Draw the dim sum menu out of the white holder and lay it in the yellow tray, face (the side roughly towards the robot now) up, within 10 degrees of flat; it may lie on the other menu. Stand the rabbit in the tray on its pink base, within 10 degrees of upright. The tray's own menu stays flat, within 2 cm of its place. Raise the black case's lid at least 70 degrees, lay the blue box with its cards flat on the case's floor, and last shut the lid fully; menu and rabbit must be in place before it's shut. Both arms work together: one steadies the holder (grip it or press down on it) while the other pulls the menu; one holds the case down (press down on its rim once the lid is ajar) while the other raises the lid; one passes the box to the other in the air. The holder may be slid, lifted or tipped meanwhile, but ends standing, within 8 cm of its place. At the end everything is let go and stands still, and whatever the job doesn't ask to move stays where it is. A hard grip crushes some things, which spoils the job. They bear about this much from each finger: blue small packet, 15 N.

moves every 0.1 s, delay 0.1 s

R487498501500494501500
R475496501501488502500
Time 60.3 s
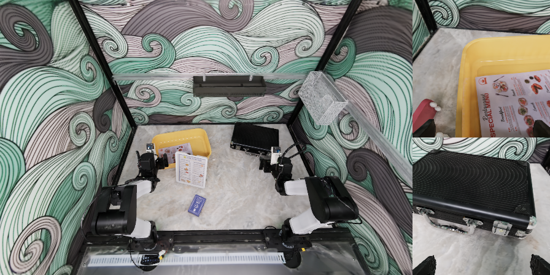C550 R590705383501543590600498499091 L432698382489545589599500513091

R451492499502478503493
R432487496503470505493
R421482489504464507490
R418477483505462508494
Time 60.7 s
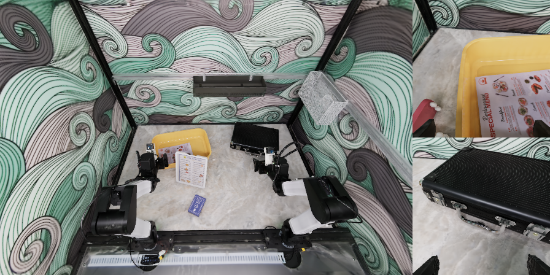C550 R573706381477544587597503524082 L432698382489545589599500513091

R418474476506462510491
R418474470506461510494
R421474465506462512491
R424472461506462513494
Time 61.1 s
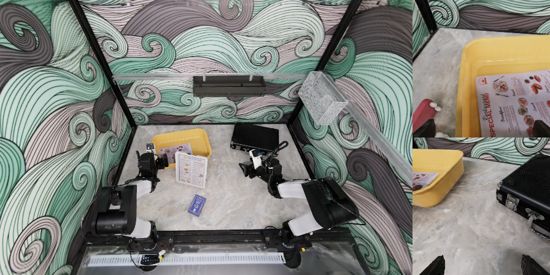C550 R551702373446539574583510555072 L432698382489545589599500513091

R424468460506463516492
R424468459504463517494
R424469467501465518492
R424469475499466519495
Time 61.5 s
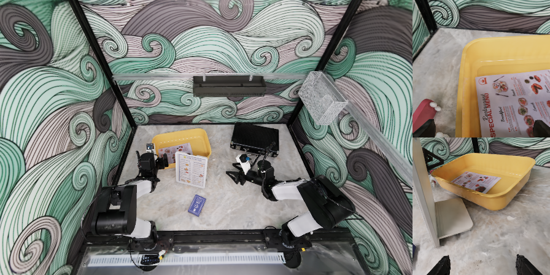C550 R528698360418530549555519581062 L432698382489545589599500513091

R437472487499473516495
R451476493499480514500
R472480497500488510500
R485484498501493507500
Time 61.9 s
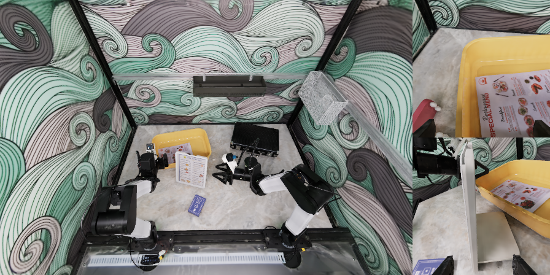C550 R510694356405521524530528591056 L432698382489545589599500513091

R493487498502496505500
R494488499503497504500
R495489500503498503500
R495491501502498503500
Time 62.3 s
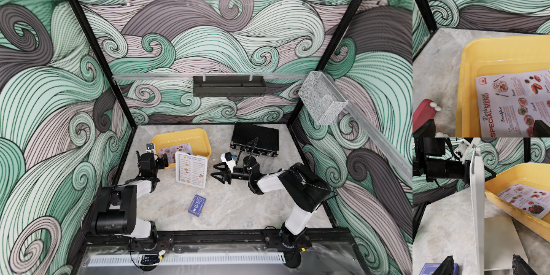C550 R508692355404518521526529592056 L432698382489545589599500513091

R496492501502499502500
R497495501
R499498500
hold
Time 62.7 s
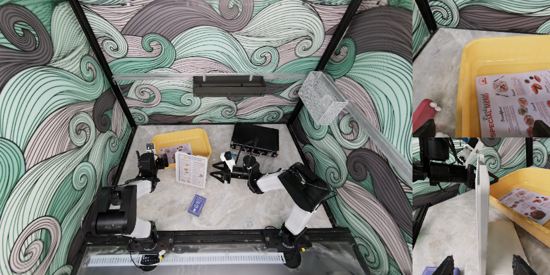C550 R507690355403515520524528593056 L432698382489545589599500513091

hold
hold
R492501503
R483502504
R476503506500500500493
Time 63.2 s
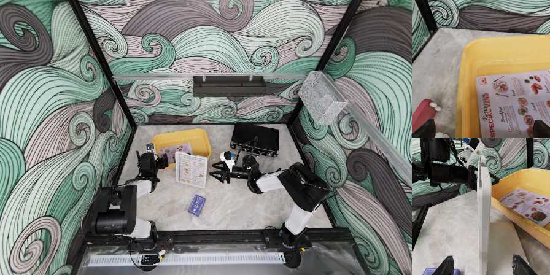C550 R504690355403515518522528593056 L432698382489545589599500513091

R475505508500500500493
R478505510500502500488
R480505511499503500491
R482504509499504499489
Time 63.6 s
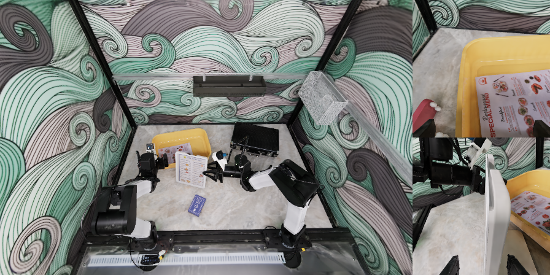C550 R497691356402514516519528594043 L432698382489545589599500513091

R483504509500504499493
R490504508500504499500
R496506507499504499500
R502507506498504498466
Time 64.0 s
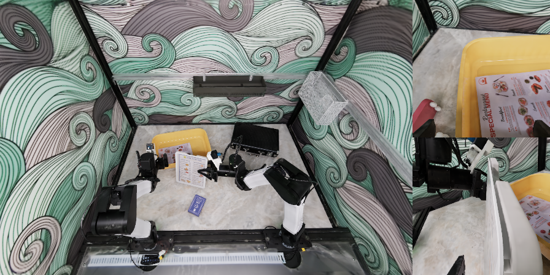C550 R491691357402514516519527594035 L432698382489545589599500513091

R502505505499503499466
R502504504499503499487
R502504503500502499487
R501504502500501499487
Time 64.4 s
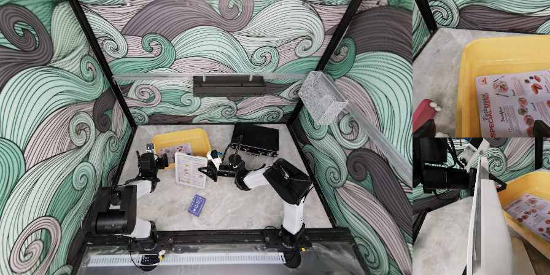C550 R491691358403514518521529593014 L432698382489545589599500513091

R501504502
R505497495
R509492488
R513481482
R515469477
R513453476
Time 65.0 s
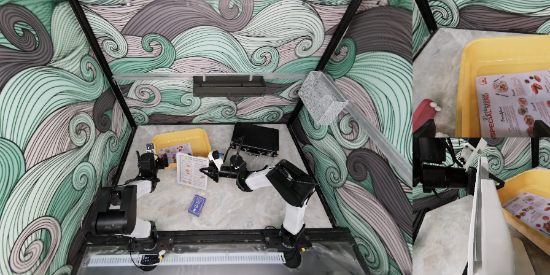C550 R494691355404517520525530592014 L432698382489545589599500513091

R510437477504498502490
R515426475514494503490
R520422471522491503490
R527429473530490502490
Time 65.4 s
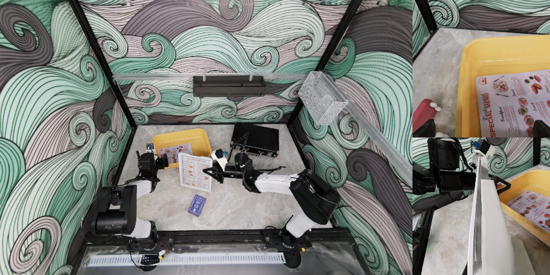C550 R498679349404520519524528593014 L432698382489545589599500513091

R533437477536490501490
R537447488539493500490
R537455495542495499490
R535460501543498498490
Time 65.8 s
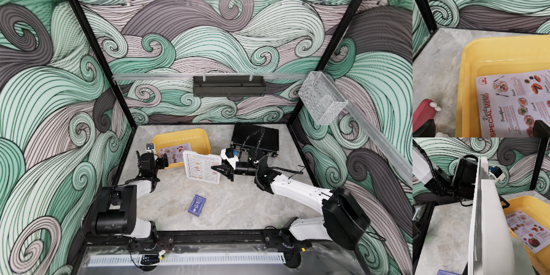C550 R509663346403517520519497598014 L432698382489545589599500513091

R534461504544499498490
R532461508545501498490 L510492501503499496500
R532459510546502498490 L520485501507498492500
R530459512547503497490 L538471500512499484500
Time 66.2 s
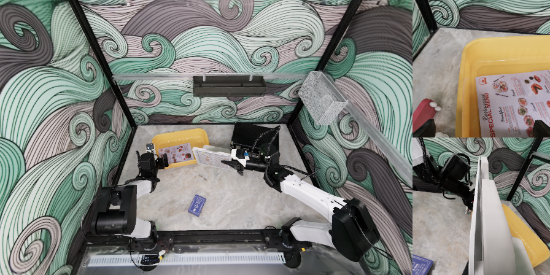C550 R519659351405516528522469592014 L433698382489545589599498513091

R529458512548504496490 L552457498517500477500
R528456513549504495490 L560448492519501471500
R528453513551505494490 L561446488519502468500
R528450513552505493490 L560450482516505466500
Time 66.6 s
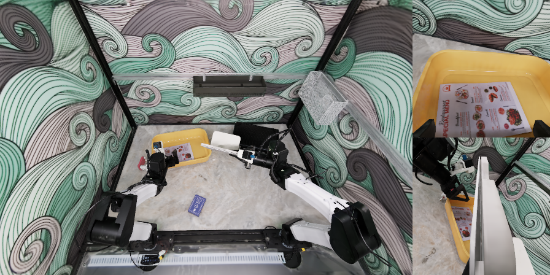C550 R529658360410513540524438575014 L454686381504531595596474504091

R527448514553505491490 L558452479513506465500
R526448513553505490490 L557453474510508464500
R525448513553505489490 L556452471508510464500
R524447513554506487490 L555452468505511463500
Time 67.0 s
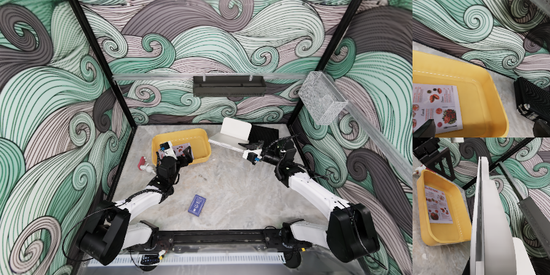C550 R537655366414509550522418552014 L472675374521518596585448491091

R523447513554506486490 L553451466503512463500
R519447509550505487490 L553448465501513462500
R516447506546504488490 L552442465499513461500
R509448500538501492490 L551439466496511460500
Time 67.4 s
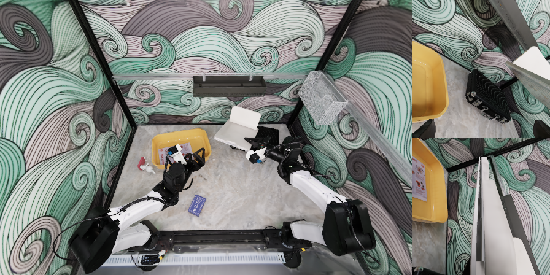C550 R545653373419504558512404524014 L492664363541507591561424478091

R504450496531500495490 L550438467492510460500
R501453493526498498490 L551443477488504462500
R500456492523498499490 L551452488484499465500
R500457492521498500490 L543472503483493475500
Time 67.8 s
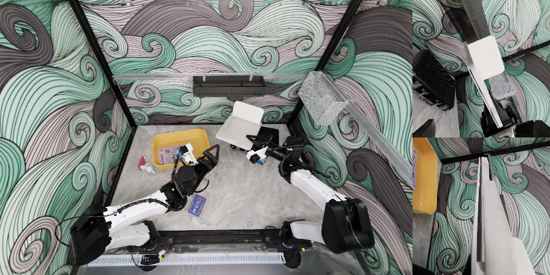C550 R546651374419501559507401512014 L514642353553492584521405478091

R501458493520499500490 L530488512484489482500
R501461493519499500490 L511497512489489490500
R501467493516500500490 L501500507493492494500
R501476494512500500490 L497500501497496497500
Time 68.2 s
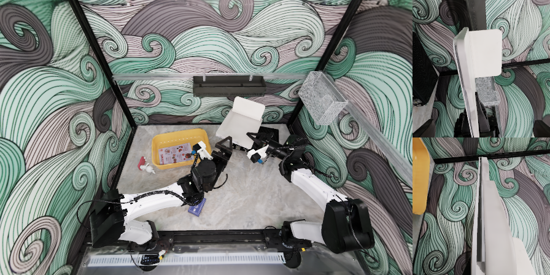C550 R546646374418496558507400502014 L522640356546496589509401490091

R501485495507500501490 L498498499498498498500
R501494499 L500497498
R501501501 L501497498
R501505502 L501496498
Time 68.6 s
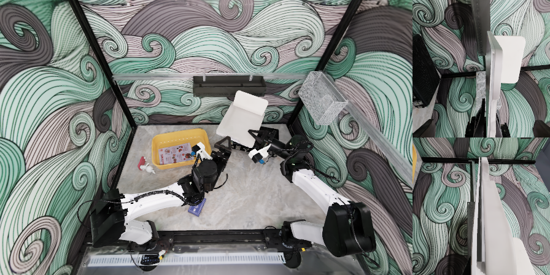C550 R546639372418489556507401492014 L521641356543497590508401493091

R501505502497501500490 L501495499
R501505502497501500490 L500497499
R501505502497501500490
R501505502497501500490
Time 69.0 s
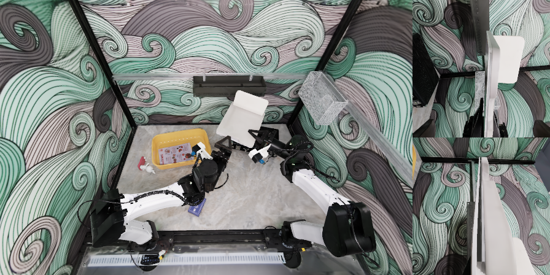C550 R546639372418489556507401492014 L521640356543497590507400493091

R501505502497501500490
R500505502
R500504502
R500503501
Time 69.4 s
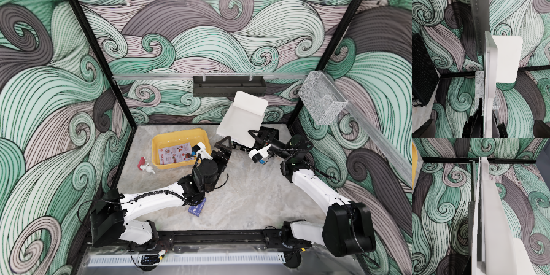C550 R546640372418490556507400493014 L521640356543497590507401493091

hold
hold
hold
hold
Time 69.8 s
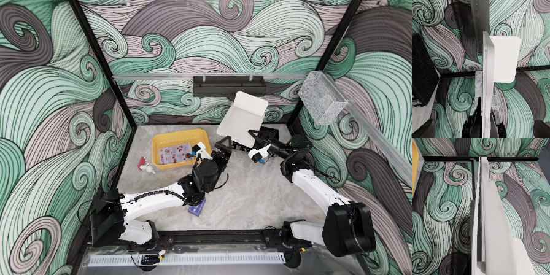C550 R546641372418491557507400494014 L521640356543497590507401493091

hold
L503498507
L507497514
L512495523
L516499530
R500497498505500498490 L517504530500501502500
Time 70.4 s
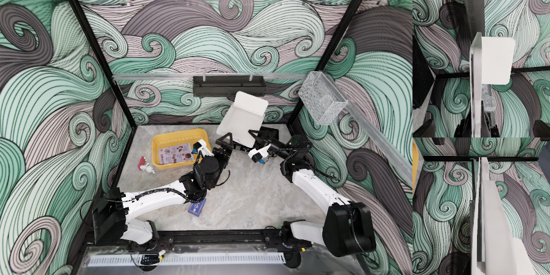C550 R546641372418491557507400494014 L523637359542495590505400492091

R500493497510501495490 L516506526500502503500
R499488494517502492490 L512506517500503502500
R498483491522502489490 L507505511
R498481490526503488490 L504505506
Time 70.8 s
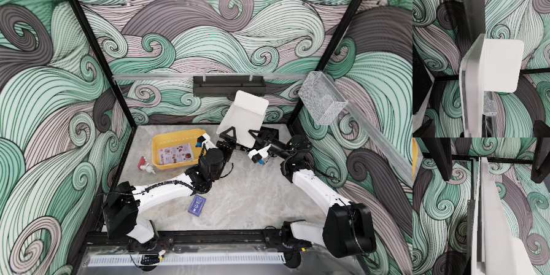C550 R546639372419490557503401487014 L526637365543495590506400492091

R496480489527503487490 L504505506
R495482490525503488490 L503505506
R495484491523502489490 L503505506
R497488494517502493490 L502505505
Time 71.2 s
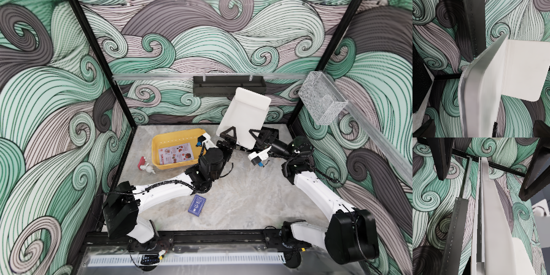C550 R545635368418486556491407464014 L527637366544496590506400492091

R498491497511501495490 L502503503
R498493498507501498490 L501500502
R498494499505500499490
R498494499504500499490 L500498501
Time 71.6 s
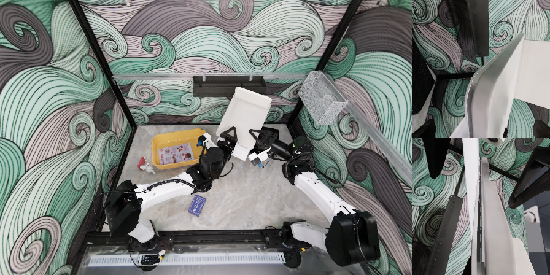C550 R545634368418485556488410458014 L527638367545497589507401493091

R498494499504500499490
R498494499504500500490
R499494499
R500495500
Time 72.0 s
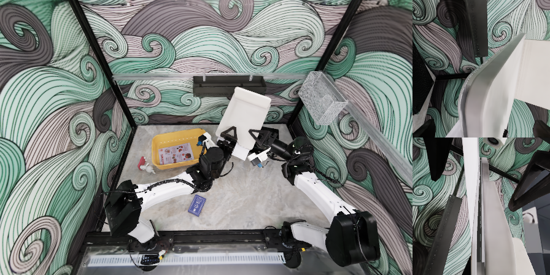C550 R545633367418484555487411456014 L527638367544496589507401492091

R501497501
hold
hold
hold
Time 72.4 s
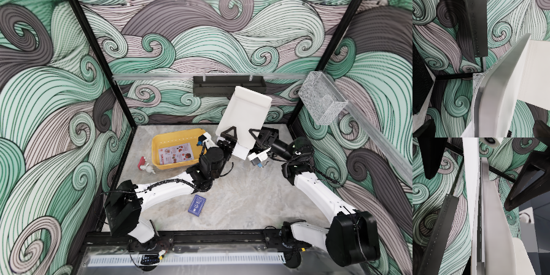C550 R545633367418483555488412454014 L527638367544496589507401492091

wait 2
R501504504494500502490
R502507506489499505490
R503512510482498508490
R504517512477497510490
R503521513473497512490
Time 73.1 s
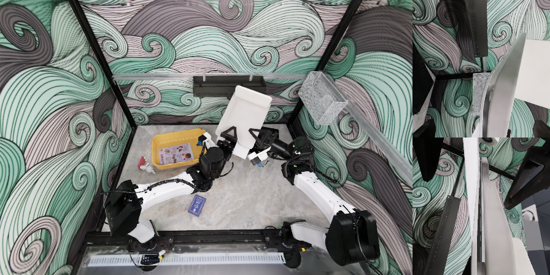C550 R545633368418484555492409460014 L527638367544496589507401492091

R504522512472497513490
R503520509474496512490 L496501494500499500483
R503520507476497510490 L493502488499499500483
R502516505483497507490 L490504481499500501474
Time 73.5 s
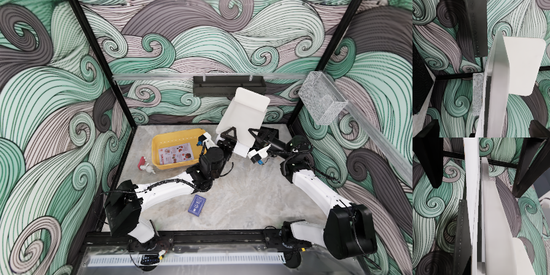C550 R546637371419487557503402481014 L527638367544496590507401492079

R501513502488498504490 L486505476499500501482
R500512501492498502490 L485504473500500500474
R501511500494498500490 L484504473500500500482
R500511500495498500490 L485506476499499500476
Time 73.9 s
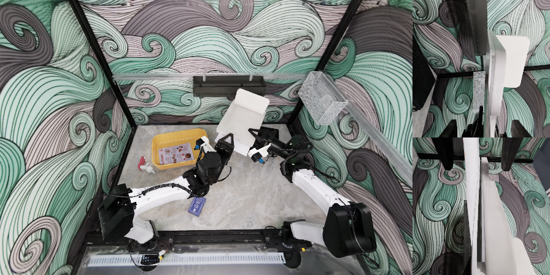C550 R546638372419488557507401489014 L524639361545496589507401492045

R500511500495498500490 L486505477499499500485
R500510500495498500490 L489503484500499500466
R500510500496499499490 L491504489499499501473
R499508499497499499490 L494505494499499501491
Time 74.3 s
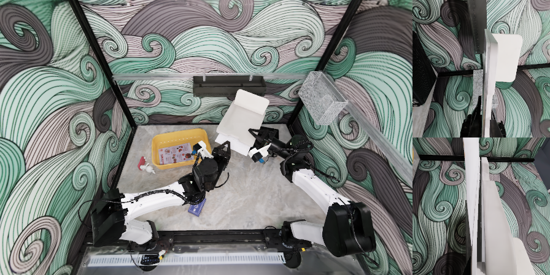C550 R546639372419489557508401492014 L522639356545496589507401492004

R499506500 L495504494
R500505500 L495503494
R500504500 L495503494
R500503500 L492502488
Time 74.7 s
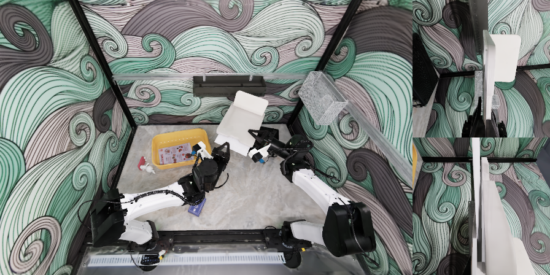C550 R546640372418490556508400494014 L521640355544497590508401492000

R500502500 L490502482
R500502500 L484502470
L479502462
L474502455
